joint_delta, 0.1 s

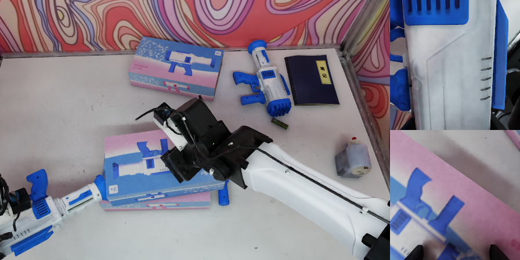R joints 44 99 76 -33 -1 -1, 323 -1 151, 40 39 -83, 70 -72 0, 65. L joints 24 62 58 -86 5 80, 139 350 166, 3 -8 -100, -82 -57 2, 59. Camera 20 -17 795, 49 -3 -87, -3 -100 2

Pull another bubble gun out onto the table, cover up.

R499512487489497494500 L527491566464525499460
